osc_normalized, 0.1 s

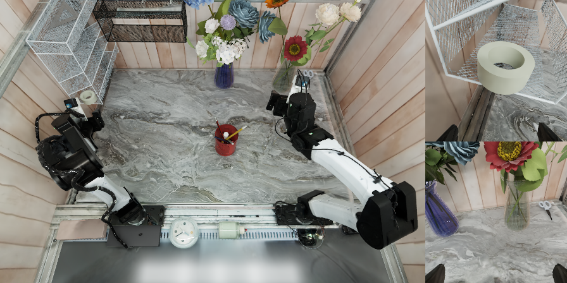R 367 -236 252, 95 -8 -30, -11 -99 -10, 94. L 380 525 127, 92 19 -33, 23 -97 6, 71. Camera -158 26 881, 48 0 -88, 0 -100 0

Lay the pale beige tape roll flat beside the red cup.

[0.000, 0.000, 0.000, 0.000, 0.000, 0.000, -1.00, 0.006, 0.000, 0.022, 0.007, -0.017, -0.011, -0.53]
